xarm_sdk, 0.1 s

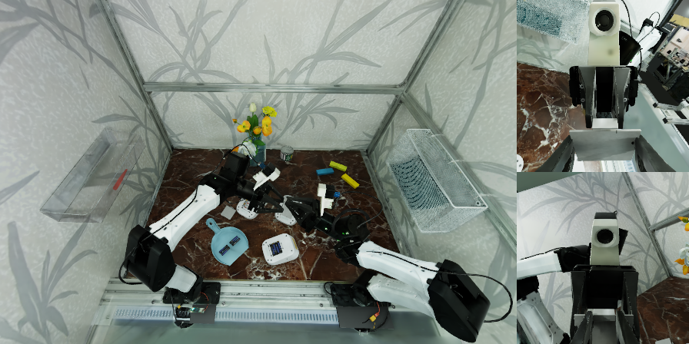R 203 -32 325, 36 87 33, 88 -21 -43, 23. L 204 -3 312, -32 -93 -19, -87 21 45, 53. Camera -131 60 892, 62 1 -78, 1 -100 0
right.set_servo_cartesian([202.9, -31.7, 324.6, -52.7, -57.5, -55.4])
right.set_gripper_position(199)
left.set_servo_cartesian([203.7, -3.2, 312.0, 113.5, -60.9, -40.1])
left.set_gripper_position(467)

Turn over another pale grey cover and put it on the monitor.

right.set_servo_cartesian([202.3, -31.8, 323.7, -53.2, -57.9, -54.6])
right.set_gripper_position(303)
left.set_servo_cartesian([202.3, -2.9, 310.4, 113.2, -60.7, -40.0])
left.set_gripper_position(413)
